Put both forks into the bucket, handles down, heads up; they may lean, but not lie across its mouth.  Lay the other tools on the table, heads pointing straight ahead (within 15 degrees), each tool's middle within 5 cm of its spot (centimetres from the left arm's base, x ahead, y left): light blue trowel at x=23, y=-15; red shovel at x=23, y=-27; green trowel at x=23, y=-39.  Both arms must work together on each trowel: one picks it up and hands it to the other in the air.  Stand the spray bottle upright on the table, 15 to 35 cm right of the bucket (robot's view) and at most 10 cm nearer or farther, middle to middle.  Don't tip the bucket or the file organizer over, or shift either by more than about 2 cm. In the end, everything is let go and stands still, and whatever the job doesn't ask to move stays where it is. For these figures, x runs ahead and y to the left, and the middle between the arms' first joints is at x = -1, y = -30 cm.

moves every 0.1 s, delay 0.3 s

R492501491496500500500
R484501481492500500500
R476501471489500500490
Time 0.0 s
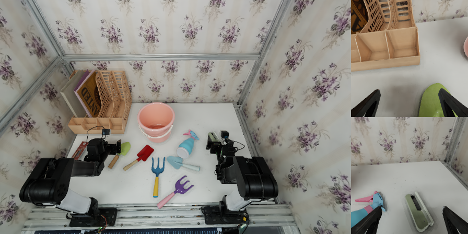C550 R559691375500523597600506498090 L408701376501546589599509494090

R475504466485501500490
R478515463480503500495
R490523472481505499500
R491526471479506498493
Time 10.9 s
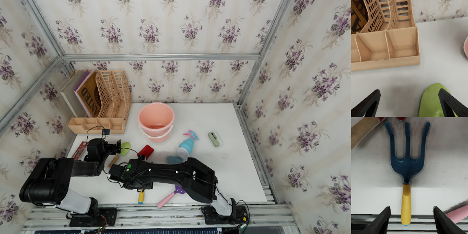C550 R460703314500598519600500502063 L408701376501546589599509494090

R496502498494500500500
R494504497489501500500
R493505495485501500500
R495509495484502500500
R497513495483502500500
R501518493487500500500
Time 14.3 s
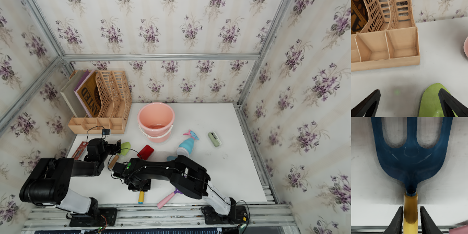C550 R458716312500600499600500500022 L408701376501546589599509494090

R500500500500500500481
R500489500
R501478500
R501464500
R499450501
R499456501
R501467500
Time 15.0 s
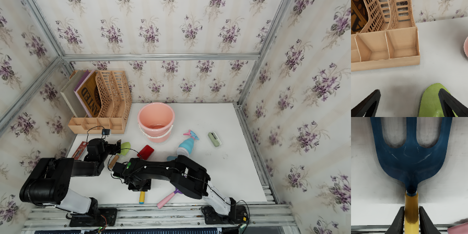C550 R458715312501600498600499500021 L408701376501546589599509494090

R504477498
R502480499
R499480500501500503490
R497480500502500504490
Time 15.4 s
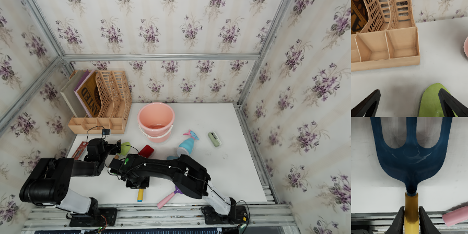C550 R457708312502600498600498500021 L408701376501546589599509494090

R497480500502500504490
R496484501502500504490
R497491500
hold
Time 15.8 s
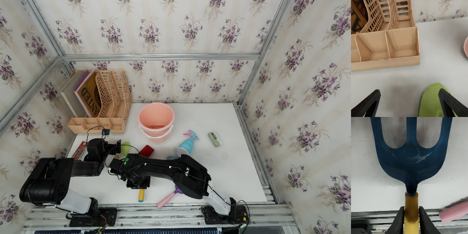C550 R458707312503600498600497500021 L408701376501546589599509494090

R501504500
R501504500
R501504500
R501504500
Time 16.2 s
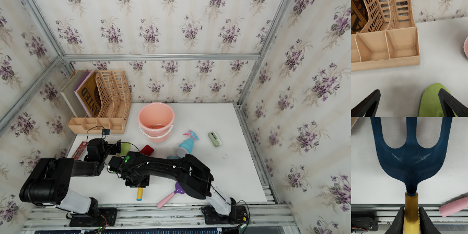C550 R457702312499600499600501500021 L408701376501546589599509494090

R501504500
R501504500
R501504500
R501504501
R501504501
R501504500
R501504500
R501503500
R500502500
R499502500
R499502500
R510501499499503500490 L504498497498502501495
R520500498499505500490 L508496494495503501495
R533496495499508500490 L513492489492506502489
R536482497501510504490 L517487488491508502492
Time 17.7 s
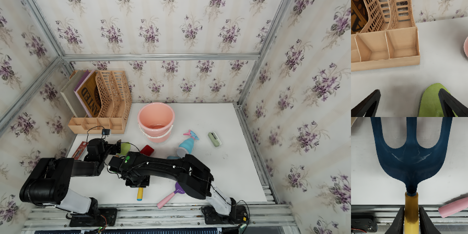C550 R458703312500600499600500500021 L408701376501547588599509494089

R528475500502510507490 L516489489491508503495
R528475501502511507490 L517495487489508503491
R531482500502511506490 L517500484487508503491
R539486498501512504490 L518499483486509503500
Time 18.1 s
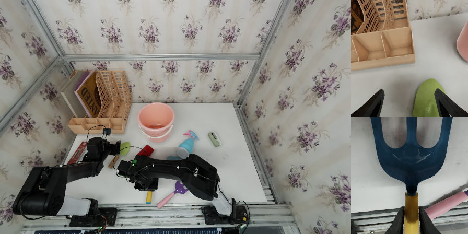C550 R470706309506600497600494494021 L411697374504551586599510490077

R529487499501510504490 L514497487490507502500
R527485500501510505490 L514497487490507502493
R529486500501510504490 L515499485489508502493
R540487498501512503490 L518496484488509503500
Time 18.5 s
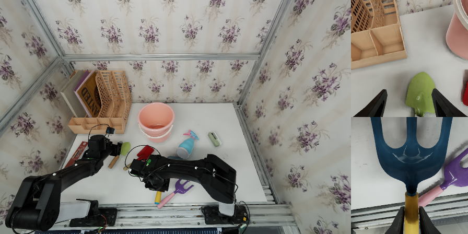C550 R482703308504600498599496484021 L415696370508559580598511482069

R530487498501510503490 L514494488491508502500
R531488497501510503490 L514495487491508502494
R534489497500510502490 L514498484490507502494
R543490496500511501490 L518497483489509502500
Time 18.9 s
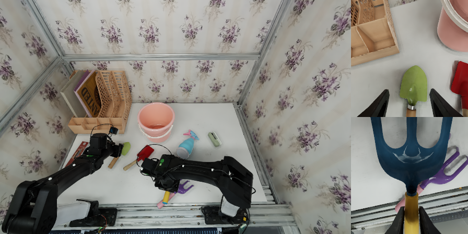C550 R493701308502600498597498474021 L420695367512567573596511474062

R533490497500509501490 L515495487492507502500
R534490496500509501490 L514495487492507502500
R538492495500509500490 L514497485491507502500
R547492494499511500490 L516497484490508502500
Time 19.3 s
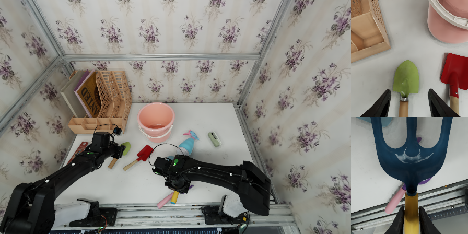C550 R503699307500600499594500465021 L424695363515574566594511467057

R537492494499509500490 L513496487492507502500
R536497499499509499490 L513499486491507502493
R538503503499510499490 L514502484490508502493
R545507505499512499490 L517503482489509502500
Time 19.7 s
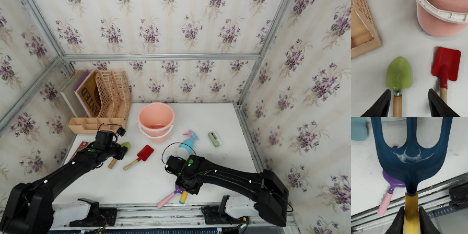C550 R515697306498600500590501456021 L428695360517579559591510460057

R534503502500507500490 L513503486490507502500
R525510507500504500490 L514504485489507502500
R520517513500503500490 L515505484489507502500
R520522518500505500490 L516505483489508502500
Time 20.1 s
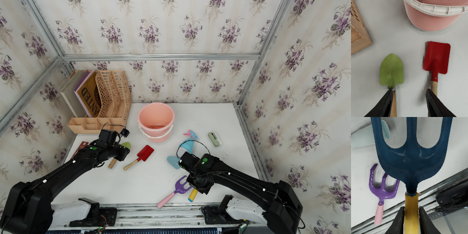C550 R527698308499600500582501442021 L432695356519583552588509454050

R513516515 L512504485490506502500
R503514512502498502490 L511504486491506502500
R498515508503497502490 L511504487491506501500
R498516505502497502490 L511504487491505501500
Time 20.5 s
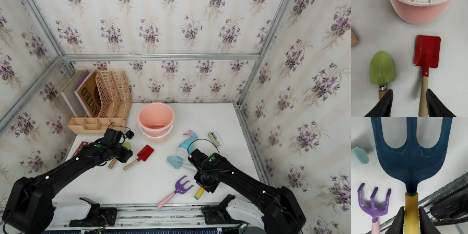C550 R535704311501600497576498435021 L436696352520588543585506447050

R498514504502498502490 L509504489492505501500
R498510505502498502490 L508503490493504501500
R497507506502499502490 L507502492494503501500
R498506505 L507501492495503500500
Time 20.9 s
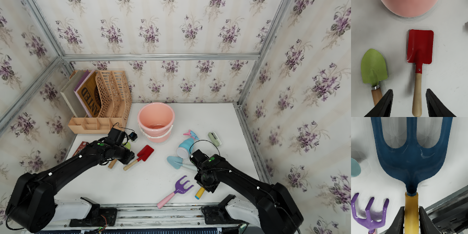C550 R536709312501600497577498436021 L439698350520591536582504443050

R498507504 L507501492495504500500
R499508502 L507501491494504500500
R499508502 L508502491494504501500
R499504502 L506501493495503501500
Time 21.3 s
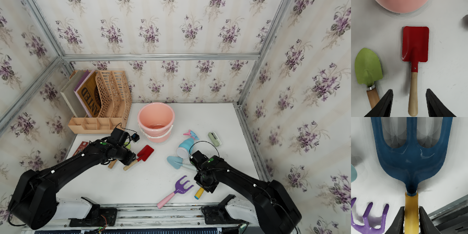C550 R535712313500600498577499436021 L441699348520592532581503441050

R498501503 L504500494496502500500
R498499503 L502499496497501500500
R499499502 L502499496497501500500
L502499497497501500500
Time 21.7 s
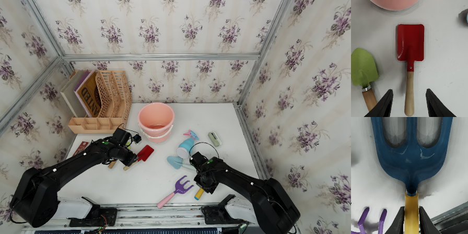C550 R536715313500600498577499436021 L442699347520594529579502439050

L502499497
L502499497
L501500497
L500500497
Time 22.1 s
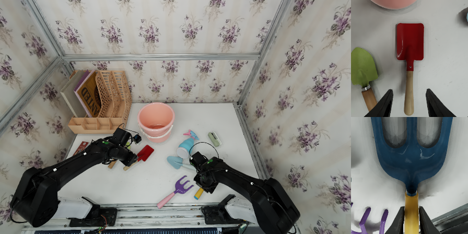C550 R535715313500600499577499436021 L443699346520594528579501439050

L500500499
hold
hold
hold
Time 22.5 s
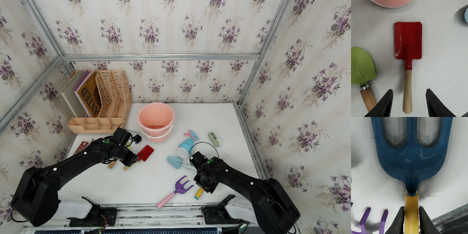C550 R535715313500600499578500437021 L443699346520594526579500438050

hold
hold
R499500499500500500540 L500504501
R499500499500500500540 L500508502
R499500499500500500532 L499514503
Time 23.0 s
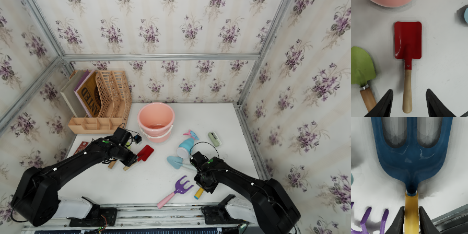C550 R535715313499600499578500437021 L443699346520594526579500438050

L499518503501501500500
R500490499 L498524502
R500481499 L498527500
R500466500 L499525501
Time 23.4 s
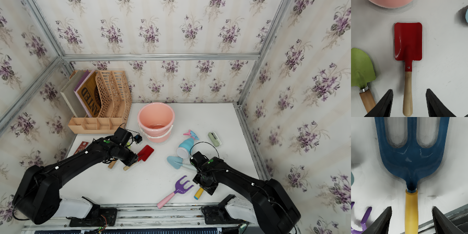C550 R535715313499600500578500437059 L443700347521594526578500438050

R500457500 L499522501
R502461497 L499516502
R505466493497500498500 L499514501
R506471490496500497500 L498512500
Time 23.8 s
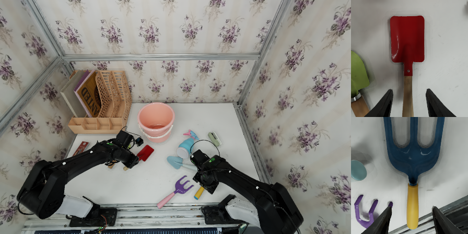C550 R535708314498600502578503437060 L443707347520595525578500437050

R505473492496500497500 L498512498
R504476494497500498500 L497511497
R504480495497500498500 L497510497
R504484495 L497510497
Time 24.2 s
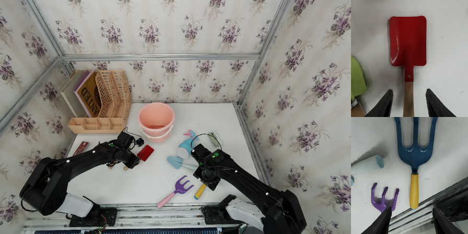C550 R534698315498600502578503437060 L444710348521594527577501437050

R503486496 L497510496
R502487497 L496510495
R502487498 L496509495
R501487499 L496509495
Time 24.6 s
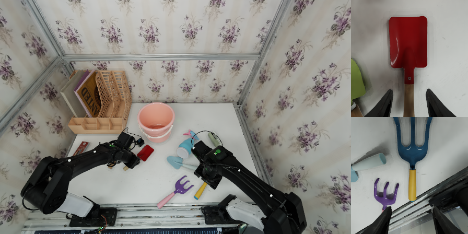C550 R535692314499600500578501437060 L444711348521594527577501437050

R501488499 L496509495
R501491499 L496509495
R501494499 L497507496
R501496499 L498503499
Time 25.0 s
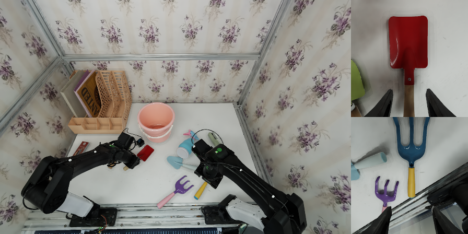C550 R535689314499600500578501437060 L444711348521594527577501437050

R500496500
R500496500
R500497501
hold
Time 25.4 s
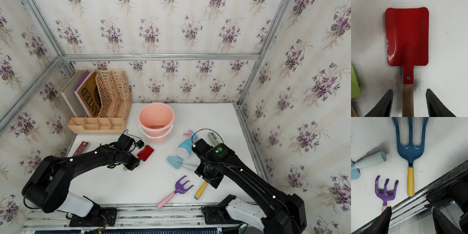C550 R535688313499600499578500437060 L444713347521594526577501437050

hold
hold
hold
hold
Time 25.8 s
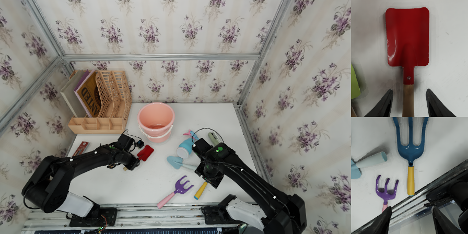C550 R535687313499600499578500437060 L443713347521594526577501437050

L500500499500500500460
L500500500500500500460
L500500500500500500469
L500500500500500500483
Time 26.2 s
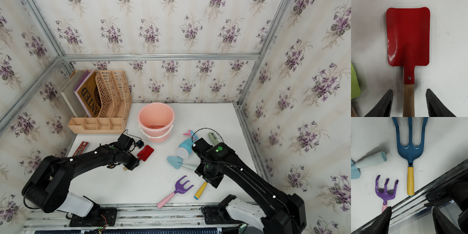C550 R535687313499600499578500437060 L443713347521594526578501437041

L500499500500500500483
L500500500500500500483
L498489498
L496478495
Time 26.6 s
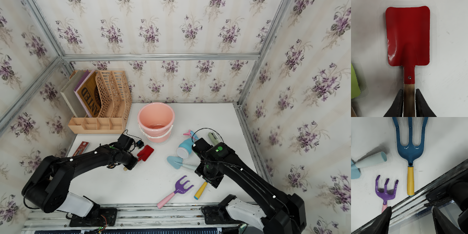C550 R535687313499600499578500437060 L443713347521594526578500437017

L493463492
L492450493
L496457498
L499473499
L500490497
L500494498
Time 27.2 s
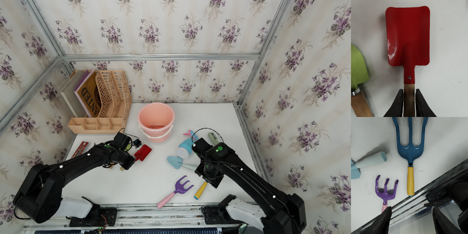C550 R535687313499600499578500437060 L441705345520594526578500438017

L502493502
L502492503
L503492504
L503492505
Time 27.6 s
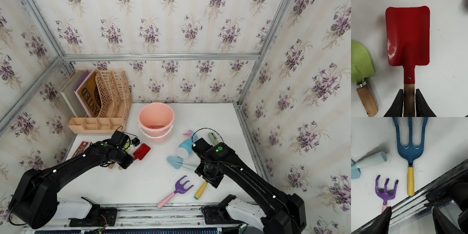C550 R535687313499600499578500437060 L440702343520595525578500437017

L502494504
L501496502
L500498501
hold
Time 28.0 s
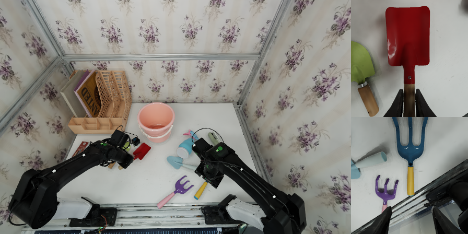C550 R535687313499600499578500437060 L440701344520595525578500437017

hold
hold
hold
R498500507501500502500 L504500494500497499490
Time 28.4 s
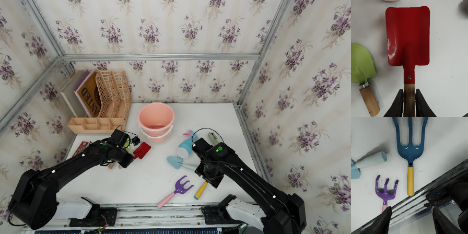C550 R535687313499600499578500437060 L441701344521594526578500437017

R497500515501499503500 L509500488500494499490
R493501527502498505506 L516501478499488499490
R489502537503497507506 L519505469498483500490
R486502543504496509509 L520510465497477501490
R485502546505495510506 L519511467496472502490
R487501536505494509500 L510511477497474503490
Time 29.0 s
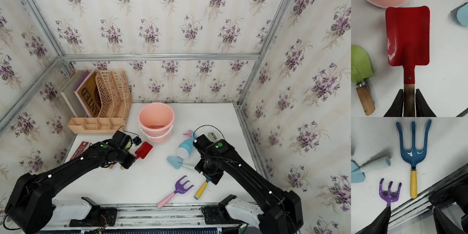C550 R535688318498600499577501436063 L445698341523593529579499439017

R486501536506494509505 L511510485498472503490
R485500538505494510505 L514510490499471504490
R487500534504495508500 L514508494499475504490
R486501538505495509505 L520505500500475503490
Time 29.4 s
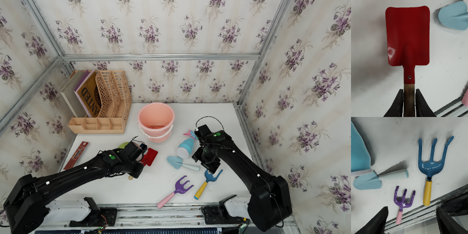C550 R533689331491600502577508437071 L455698331520594529588496452017

R486501539505495509505 L522504505501473503490
R488500534504496508500 L518506505502476504490
R487500537505496509506 L521511506502477504490
R486500535504496509506 L517514509501477504490
